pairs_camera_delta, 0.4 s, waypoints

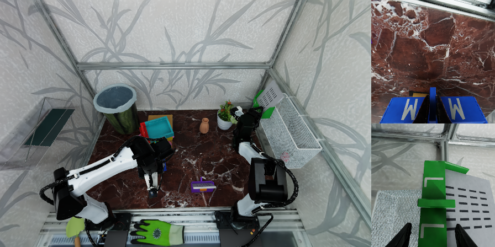R 384 -58 815, 71 -57 40, -7 -64 -77, 54. L -150 235 726, -4 57 82, -98 16 -16, 8. Camera 893, 0 -64 -77

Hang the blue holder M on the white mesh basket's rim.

R: rotation rx=-0.1 ry=+0.0 rz=+0.0 grip=+1 | L: position x=-5 y=-8 z=-7 rotation rx=+1.6 ry=+0.8 rz=-0.7 grip=-8
